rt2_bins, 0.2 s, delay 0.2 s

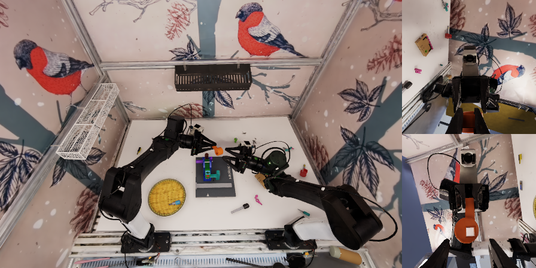R 273 -41 274, 32 94 12, -20 19 -96, 42. L 319 13 274, -6 -98 -20, 16 -20 97, 13. Camera -119 63 883, 64 0 -77, -2 -100 -1

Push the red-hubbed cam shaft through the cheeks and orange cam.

0 128 127 128 127 128 131 136 127 128 129 127 128 128 255
